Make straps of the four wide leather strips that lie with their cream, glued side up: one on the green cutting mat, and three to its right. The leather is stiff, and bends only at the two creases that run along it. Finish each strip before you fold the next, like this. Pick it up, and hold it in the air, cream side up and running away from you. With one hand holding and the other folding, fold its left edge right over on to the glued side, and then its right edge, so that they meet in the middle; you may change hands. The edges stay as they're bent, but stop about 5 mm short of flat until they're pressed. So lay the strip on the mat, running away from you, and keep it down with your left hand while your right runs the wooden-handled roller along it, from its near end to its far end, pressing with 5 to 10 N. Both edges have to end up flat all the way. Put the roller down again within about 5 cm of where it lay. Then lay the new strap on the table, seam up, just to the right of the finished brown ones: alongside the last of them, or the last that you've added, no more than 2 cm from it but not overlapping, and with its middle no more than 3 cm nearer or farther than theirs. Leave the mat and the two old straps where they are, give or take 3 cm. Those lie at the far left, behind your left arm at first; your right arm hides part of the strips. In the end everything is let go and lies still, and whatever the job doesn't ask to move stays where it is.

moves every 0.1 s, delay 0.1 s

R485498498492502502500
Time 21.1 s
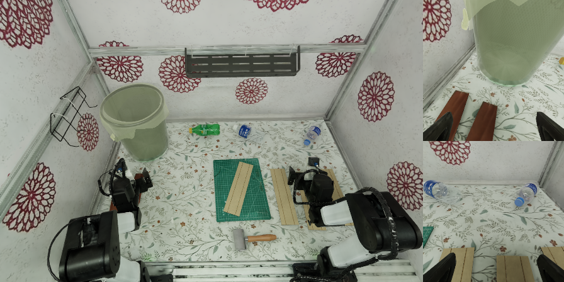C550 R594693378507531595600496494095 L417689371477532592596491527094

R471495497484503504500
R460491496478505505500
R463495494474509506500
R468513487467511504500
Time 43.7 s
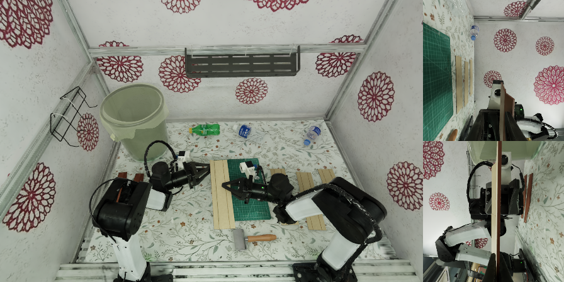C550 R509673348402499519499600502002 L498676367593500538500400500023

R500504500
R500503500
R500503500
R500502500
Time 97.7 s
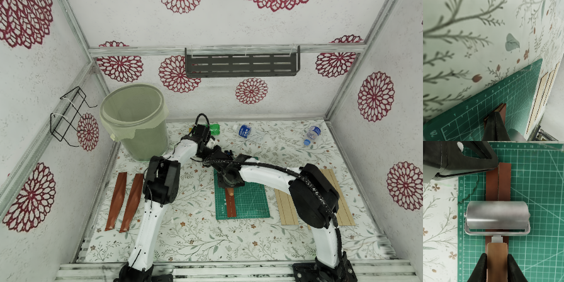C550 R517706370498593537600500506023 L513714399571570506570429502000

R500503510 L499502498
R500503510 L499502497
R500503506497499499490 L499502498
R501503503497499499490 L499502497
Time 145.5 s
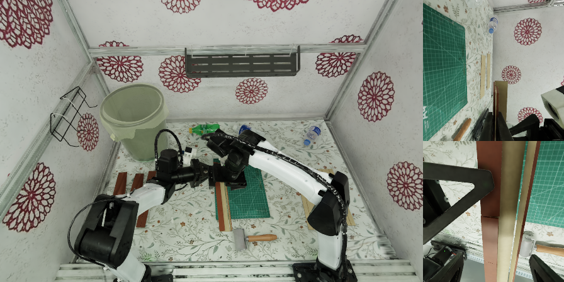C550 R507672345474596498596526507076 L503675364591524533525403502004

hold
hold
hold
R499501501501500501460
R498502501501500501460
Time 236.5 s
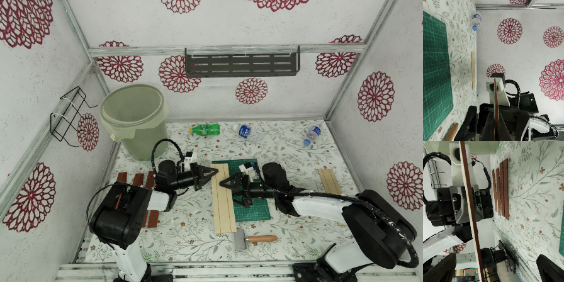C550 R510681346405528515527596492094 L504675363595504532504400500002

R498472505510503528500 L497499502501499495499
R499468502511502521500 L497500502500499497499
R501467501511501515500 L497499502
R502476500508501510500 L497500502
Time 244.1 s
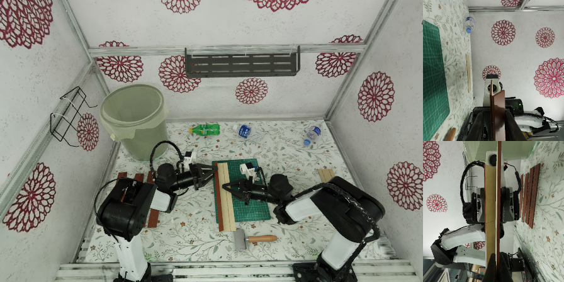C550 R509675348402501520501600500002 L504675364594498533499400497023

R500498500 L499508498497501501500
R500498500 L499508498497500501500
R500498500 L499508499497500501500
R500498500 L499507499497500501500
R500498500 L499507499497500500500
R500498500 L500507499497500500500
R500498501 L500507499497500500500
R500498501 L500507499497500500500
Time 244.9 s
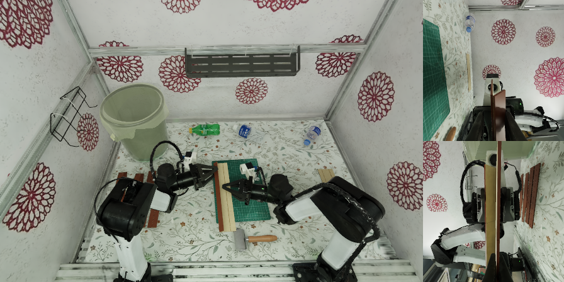C550 R509675347402501519500600500002 L504675364595498532499400497023

R500498501 L500506499
R500497501 L500505500
R500497501 L499504500
R500498501
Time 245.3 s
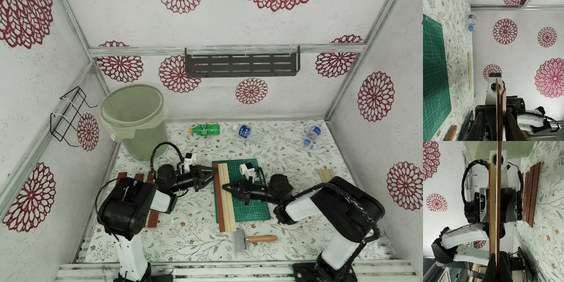C550 R509675347402501519501600499002 L504677363595499532499400499024

R500498501
R500498501
R500498501
R500498501
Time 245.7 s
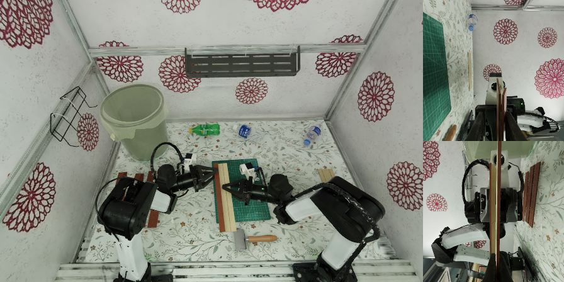C550 R509675347402501519500600499002 L504677363595499532499400500024

R500498501
R500498501
R500498501
L499495501500500500477
L498490502500500501477
R500497501 L498492502499500501492
R500495501 L498492502
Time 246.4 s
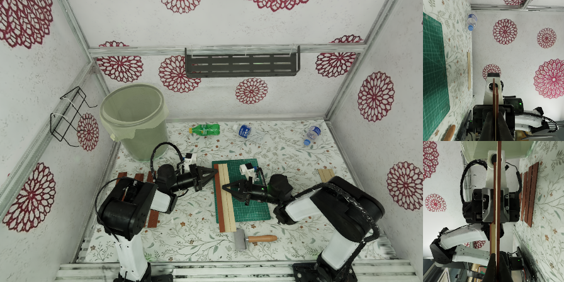C550 R509676347402501519501600499002 L504676363595499532499400501004

R500496501 L498493502
R500497501 L498494502
R500497501 L498493502
R500497501 L499493502
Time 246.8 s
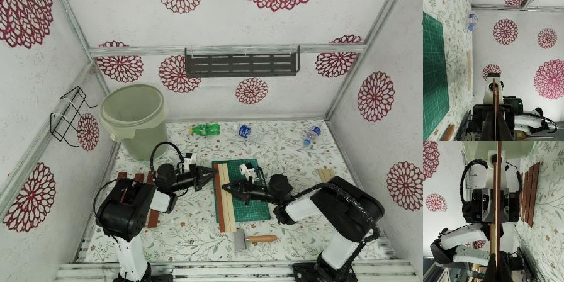C550 R509676347402501519501600499002 L504676363595499532499400501005

R500497501 L499494502
L498496501
L498497501
L498497501
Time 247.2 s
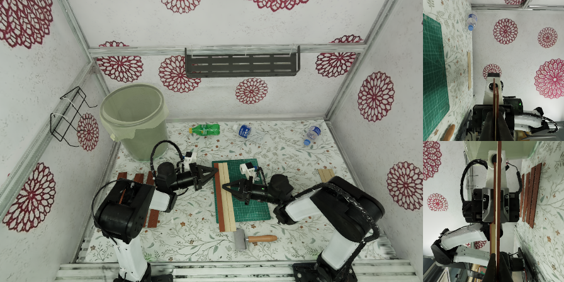C550 R509675347402500519500600500002 L504675363595500531500400500005

L498498501
L498498501
L499498501
L499499500
R499499499499499496540
R497497499499498492540 L499499500500499501497
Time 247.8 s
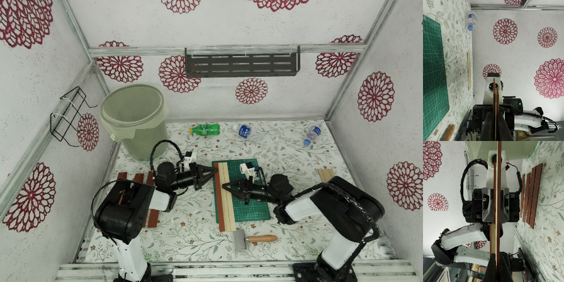C550 R509674347402499519499600501009 L503675364595500531500400500005

R497499497498497483540 L501498499501499503497
R498513495493497474536 L505497497502500504497
R499518492492496469528 L505500497501501505497
R499527490489495466511 L505503498501501506497
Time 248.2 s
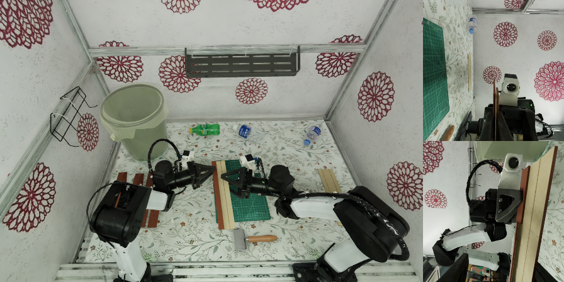C550 R508665348402506519507599508070 L502674364594501534501400501005

R500534488488495464500 L506505498500501507497
R500533486489496463500 L506507497500501507497
R501531483490496464500 L506506497500502507497
R503529481490495464500 L505504498501502507497
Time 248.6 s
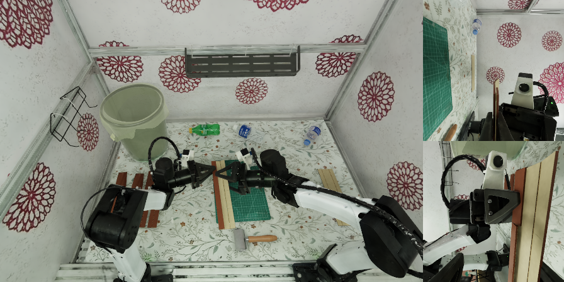C550 R505665349408536516537593504076 L501674364594506534506400502005

R504527482491495466500 L505504498501502507497
R504528482490494467500 L505506498500501507497
R504529483490494469500 L505509498500500508497
R505526483490494470500 L505509499500500507497
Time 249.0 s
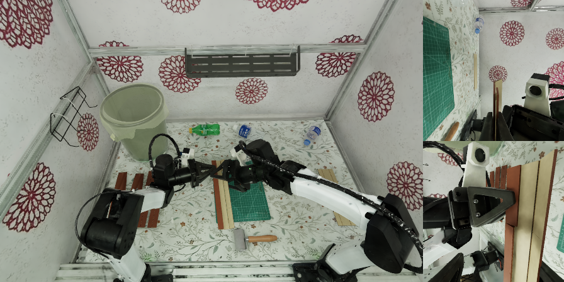C550 R504665349418556514557582504076 L502672364594510533510400501004

R506523483491495473500 L505507499501500507497
R506520483491495475500 L506507499501501506497
R506519482491495477500 L506506499502501506497
R505518483491495478500 L506506499502500506497
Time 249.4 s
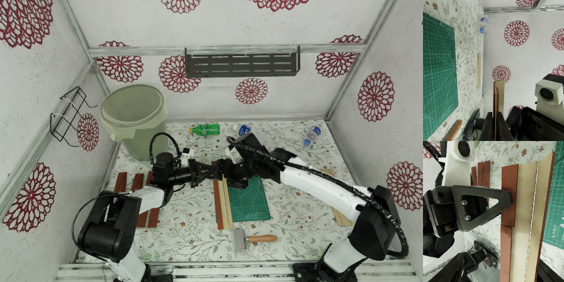C550 R503667349432572511573568504076 L501673364593514533514401503005

R505517482491496480500 L506505499502500506497
R505516482492496481500 L506505499502500505497
R505515482492496482500 L507504499502501505497
R505516483492496483500 L507504500502501505497
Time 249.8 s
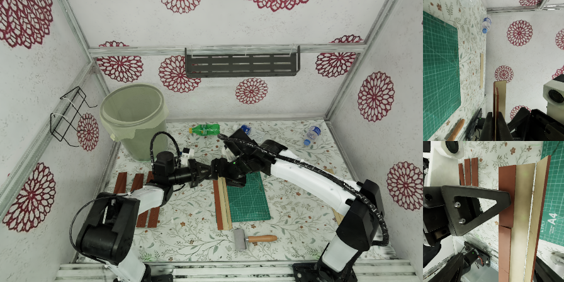C550 R503667349444582510583556504076 L501674364593517532517402503005

R504517482491495483500 L507502500502501505497
R506521481490495482500 L507498500503501504497
R513528479489496478500 L504495501503500502497
R521536479488497473500 L500493502503500502497
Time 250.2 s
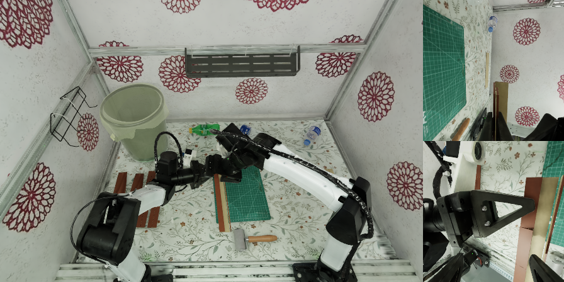C550 R499663350446584510584553508076 L503676363592522532522403503005

R526537479487497471500 L499492502
R527534479488497470500 L500493501501500502497
R526532478488497474500 L500497500
R525530476488498478500
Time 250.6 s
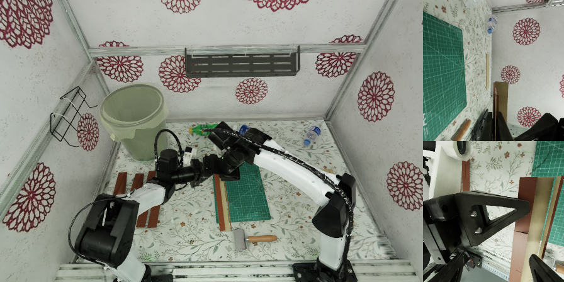C550 R499665351458590509590542509076 L503674364592523533524403501005

R524529476488498482500 L500502499
R521527477488499484500
R519526478488499486500
R518525479488499486500
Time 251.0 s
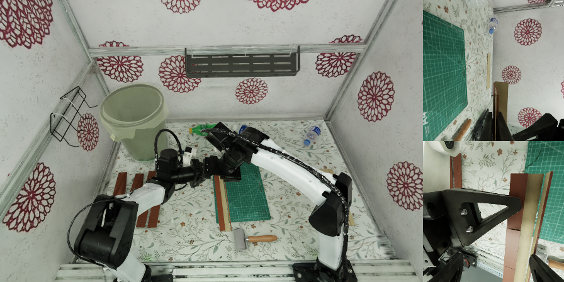C550 R501666350463592508593537509076 L503675364591524533525403502005

R517523480489499487500
R515518483491499489500
R513513485492499491500 L501496501
R511507489495500494500 L501496501
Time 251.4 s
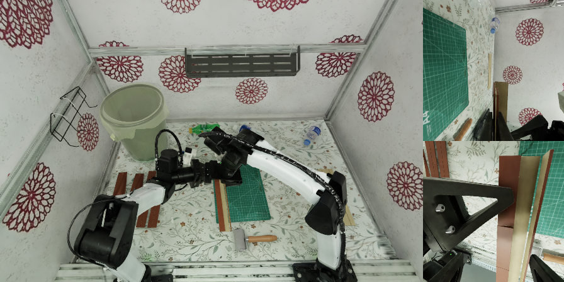C550 R503671347470595502595530508076 L502675364591525533526403502005

R508501494497500497500 L501497501
R505499497
R502498498
R501498500
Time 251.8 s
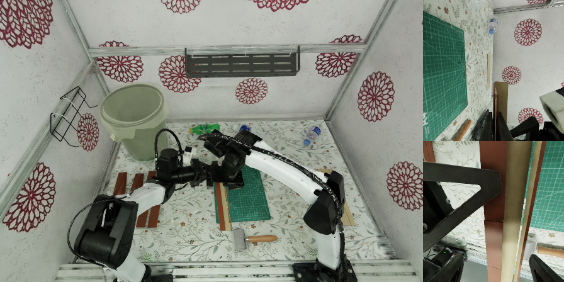C550 R505673345475597498596525507076 L503674364591524533525403502005

R500498501
R500498501
R500498501
R500498501
R500497501
R499497501
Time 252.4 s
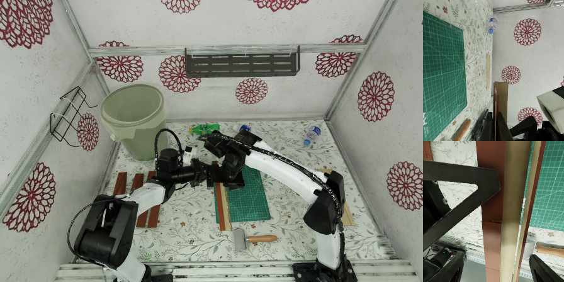C550 R506673345475597498597525507076 L503674364591524533525403502005

R499497500
R499497500
R499497500
R499497501
R500497500
R500497500
hold
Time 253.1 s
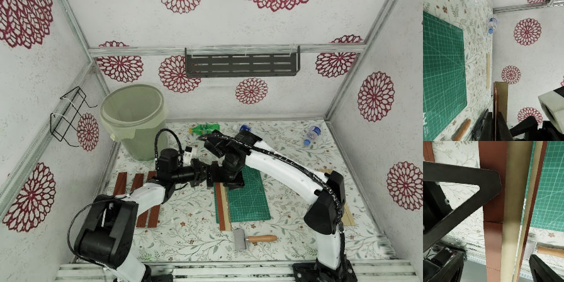C550 R505673345474597498596526507076 L503674364591524533525403502005

hold
hold
hold
R501500500500500500494
R503499500500500500494
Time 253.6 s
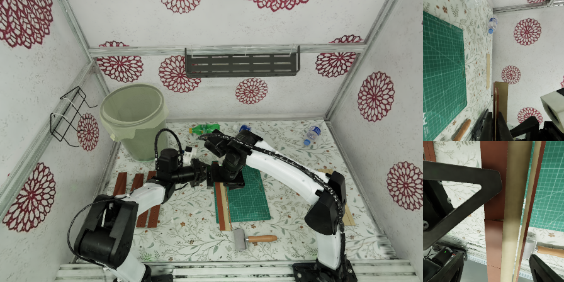C550 R505672345474597499596526507075 L503674364591524533525403502005

R502499500
R502499500
hold
hold
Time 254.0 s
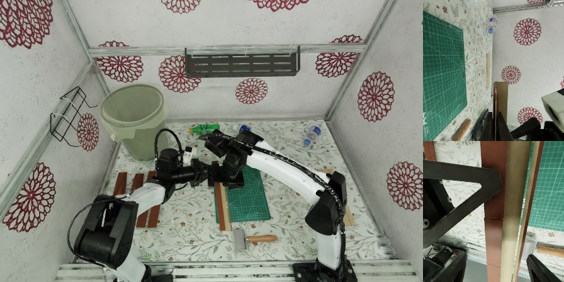C550 R506672345474597499596526508071 L503674364591524533525403502005

hold
R501500500500500500460
R501500500500500500460
R501500500499500500471
R495498500500500502490
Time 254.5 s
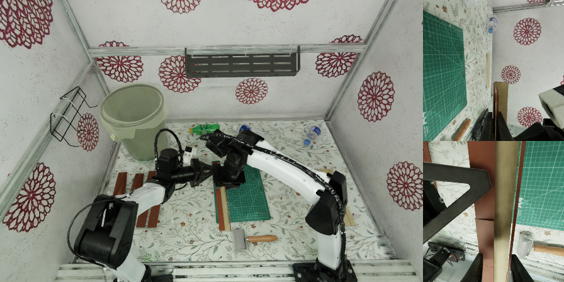C550 R508673345477597498597524507028 L503674364592524532525403502005

R494497501500500503495
R492497501501499504500
R492497501501499504500
R492497501501500503500
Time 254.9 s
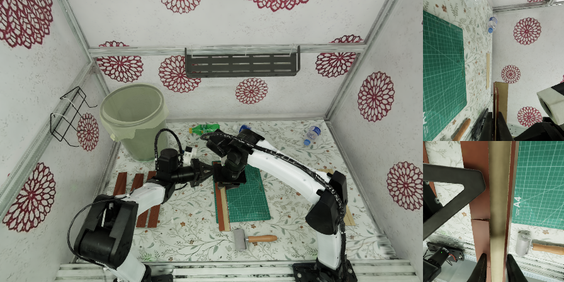C550 R508673345477597498597523506023 L503674364592524532525403502005

R493497501501500503500
R493498501501500503500
R493498501501500503500
R494498500
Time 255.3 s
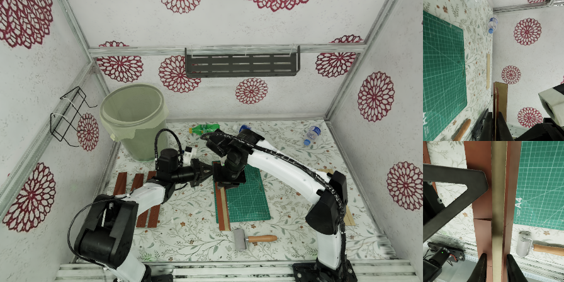C550 R507672345475597498597525507023 L503674364591524533525403502005

R498499499
R505501498
R511503498499501495500
R513503499499502494500
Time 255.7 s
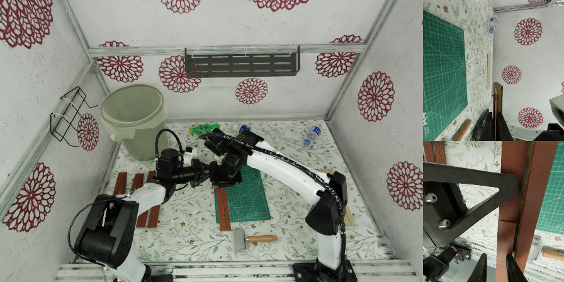C550 R503671345469595499595531509023 L503675364591525533525403502005

R513503499499502494500
R511503500499501495500
R508502501500501497500
R505502501
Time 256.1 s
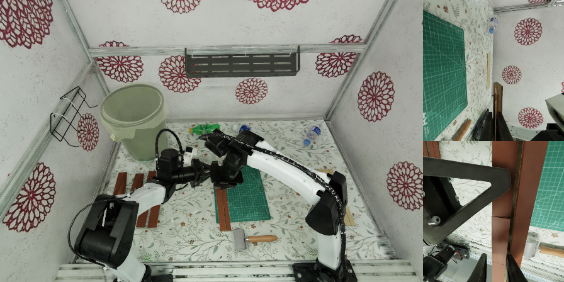C550 R505672344472596498596528508023 L503675364591525533525403502005

R503501501
R502501501
hold
hold
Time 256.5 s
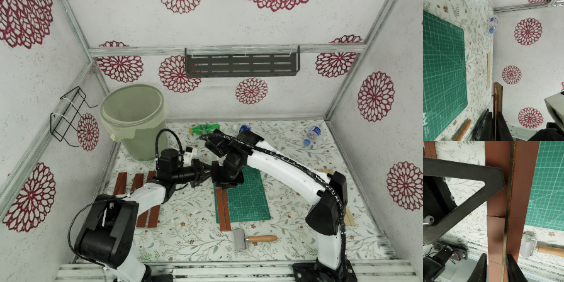C550 R506672344473596498596527508023 L503675364591525533525403502005

hold
R500502500
R500502501
hold
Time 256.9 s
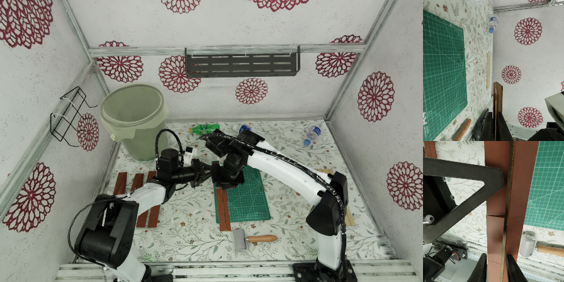C550 R506672344473596498596527508023 L503675364591524532525403502005

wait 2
R499503501
R498506500
R498507500
R497506500
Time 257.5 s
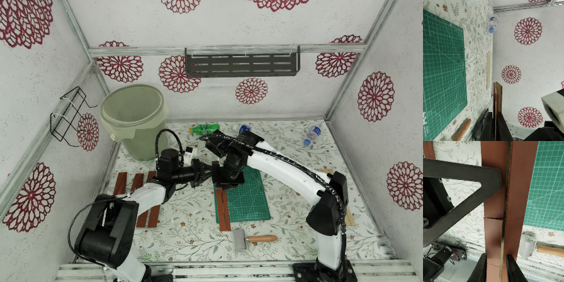C550 R506673344474596498596526508023 L503675364591524532525403502005

R497505501
R497505501
R497505501
R497504501
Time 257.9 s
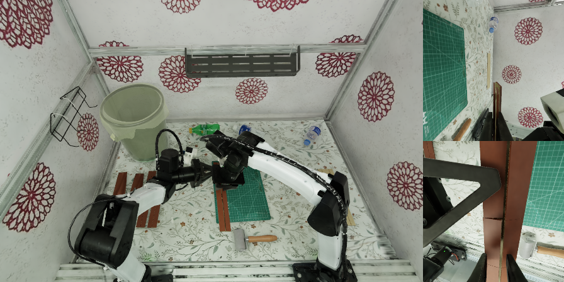C550 R506673344473596499596527508023 L503675364591525532525403502005

R497504501
R497504501
R497504501
R497504501
R497504501
R497504500
R497504500
R498503500
R499503500
R499503500
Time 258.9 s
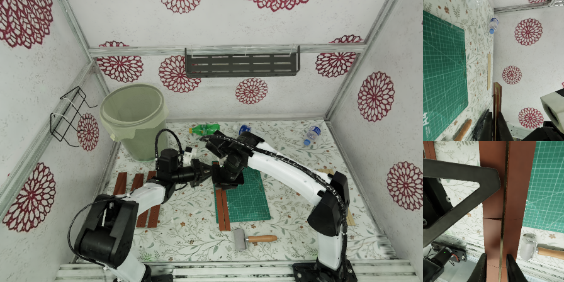C550 R506673345473596499596527508023 L503675364591525533526403502004

R499503500
R499503500
R499503500
R500503500
R500502500
R500502500
hold
R503494500499500499540
R507486500499500499540 L500499499
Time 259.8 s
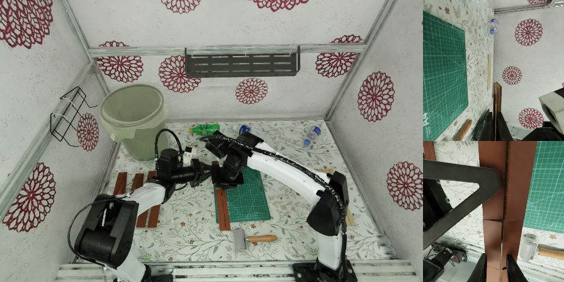C550 R505674345472596499596528508032 L503675364591525533526403502004

R510487499499500498529 L500499499
R513488496499500498508
R512490496 L499503500
R509493497 L498503500
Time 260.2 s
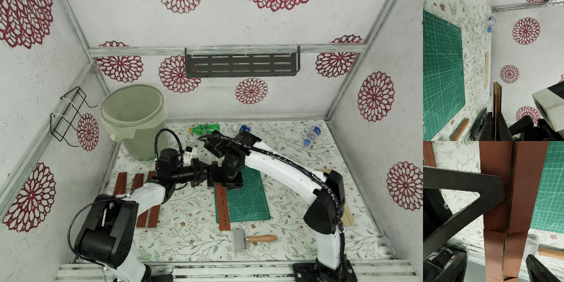C550 R505674345474596498596526507069 L503674364592523532523403502005

R508493496 L499504500
R506492497 L499504501
R504492498 L499505501
R504493497 L499505501
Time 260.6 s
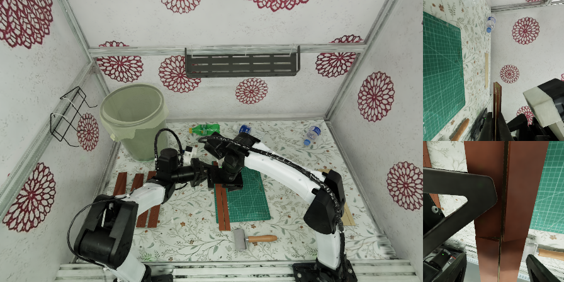C550 R505677345475597497596526507069 L503673364592523532524403501005

R503494497 L499504501
R503494497 L499503500
R503492497 L500502500
R504490497
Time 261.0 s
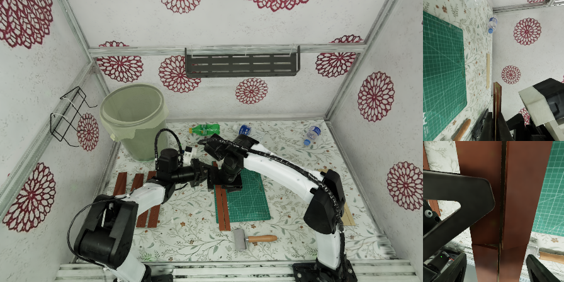C550 R505679346475597497596526507069 L503674364591524533525403501005

R504487496
R505487496
R506487496
R506487496
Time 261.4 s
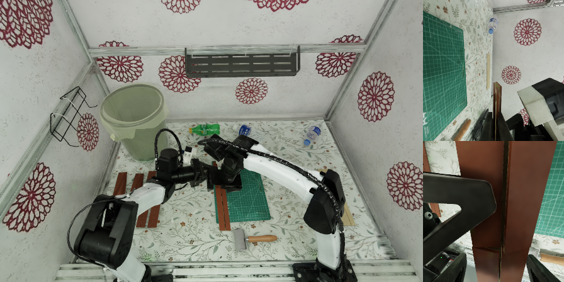C550 R505679346474597497596526507069 L503674364591524533525403502005

R506488496
R505488496
R504488497
R503491498
R501495500
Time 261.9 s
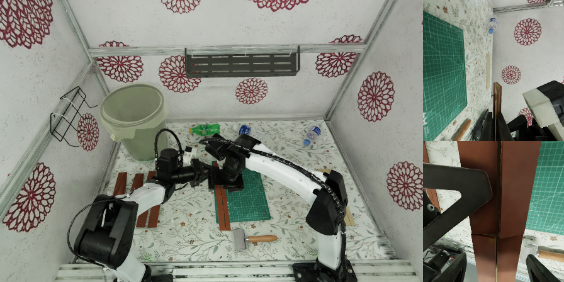C550 R506677345474597498596526507069 L503674364591524533525403501005

hold
hold
R499500502
R499500502
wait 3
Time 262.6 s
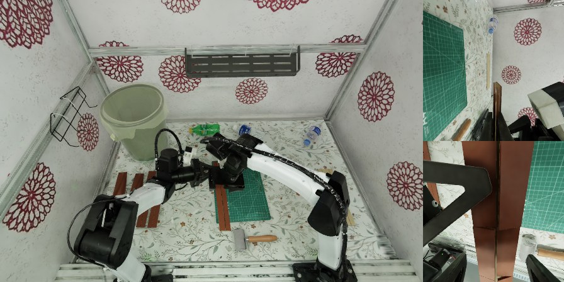C550 R506676345474596498596526507069 L503674364591524533525403502005

hold
R499502500
R499502500
R500502500
R500502500
R500502500
R500502500
R500502500
R499502500500500500461
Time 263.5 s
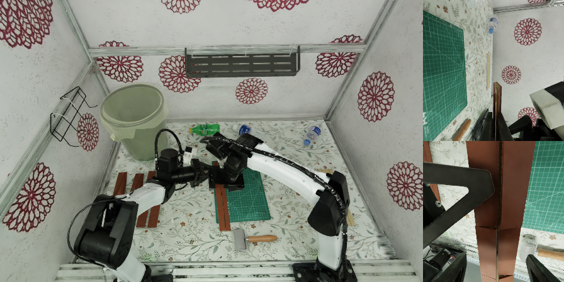C550 R506676345473596498596527507069 L503674364591524533525403502005

R500502500500500500461
R500502500500500500479
R500502500500500500495
R500502500500500500495
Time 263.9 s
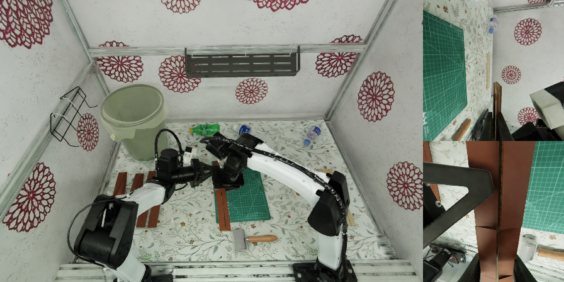C550 R506676345473596498596527507036 L503674364591524533525403502005

R500502500500500500495
R500502500500500500505
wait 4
L500499501501500500522
L500498501501500500522
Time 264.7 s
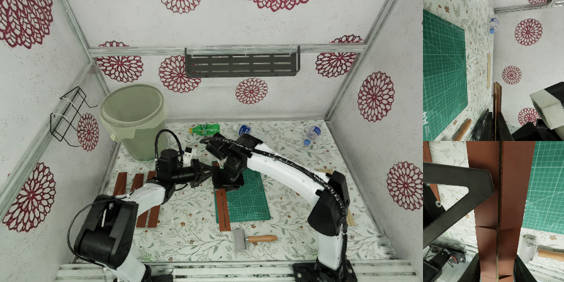C550 R506676345473596498596527507036 L503675364591525533525403502007

L500498500501501500516
R500497500
R500497499
R500497499
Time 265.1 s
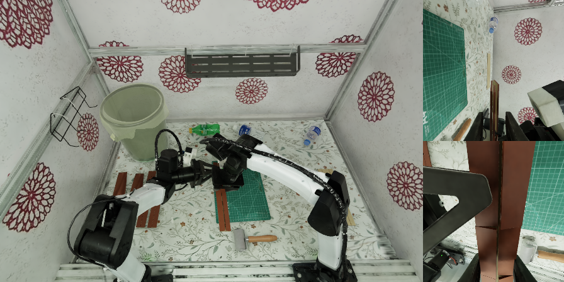C550 R506677345474596499596526507036 L503675364591524532525403502025

R500497499 L485495500
R500497500 L471492499
R500497499 L462492502500501503500
R499497499 L462492504500503505500
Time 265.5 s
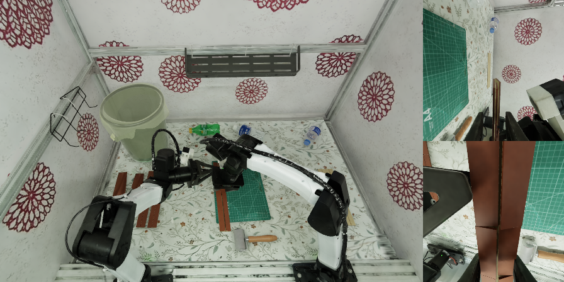C550 R506677345474597499596526507036 L498674364591525533525403503025

R502504505500500498500 L474504513498508511500
R505511512500500496500 L483517519495512517500
R509522521500500492500 L488531522491513520500
R513533529500499489500 L488541517487513521500
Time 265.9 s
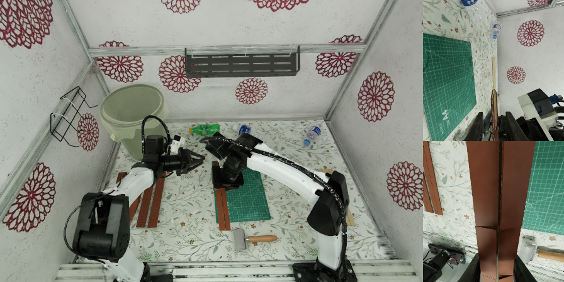C550 R506676346474597499596526507036 L490670374590532529535406496025

R515533527500499489500 L488540505487510518500
R516533527501499488500 L486537505487510519500
R515532527502498488500 L485535508488510520500
R512528524502498490500 L485531509490508518500
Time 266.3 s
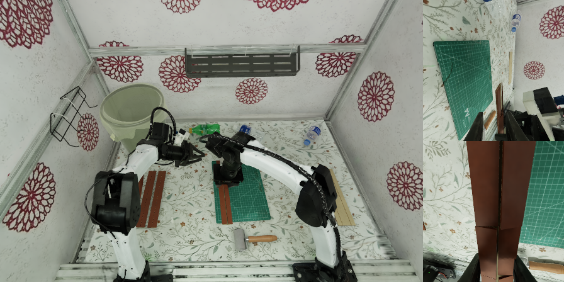C550 R510687355485599499599515506036 L489678384585551516552414496025

R515533524501498489500 L484533508489508519500
R516537525501498488500 L483535507487509521500
R513532523501498489500 L485530508488508518500
R513536521501498492500 L487527497488506514500
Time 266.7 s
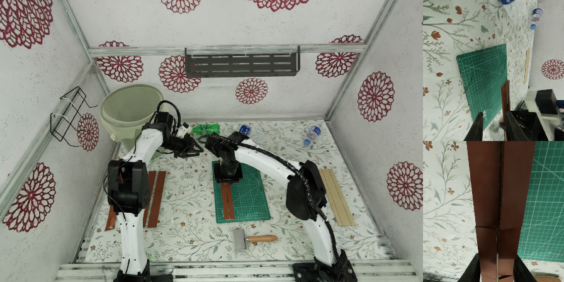C550 R512695361493600500600507506036 L486683392577562510563423494025

R512535518501498495500 L489523485488504511500
R511534516501498497500 L491517485489503508500
R510530512500499497500 L493514490492502506500
R508531508500499497500 L495513491493501504500
